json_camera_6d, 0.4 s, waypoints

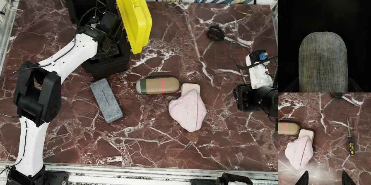R 292 -3 689, -6 -18 98, 99 -12 4, 51. L -139 -164 974, -10 -5 99, 96 -26 8, 69. Camera 891, -1 -34 -94
{"right": {"position": [0.292, -0.003, 0.689], "rotation": [-0.108, -0.977, -0.185, 0.992, -0.117, 0.039], "gripper": 0.051}, "left": {"position": [-0.139, -0.164, 0.974], "rotation": [-0.257, -0.963, -0.078, 0.961, -0.264, 0.083], "gripper": 0.069}}

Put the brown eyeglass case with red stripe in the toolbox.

{"right": {"position": [0.292, -0.003, 0.689], "rotation": [-0.108, -0.977, -0.185, 0.992, -0.117, 0.039], "gripper": 0.052}, "left": {"position": [-0.140, -0.213, 0.844], "rotation": [-0.208, -0.966, -0.151, 0.973, -0.220, 0.068], "gripper": 0.068}}
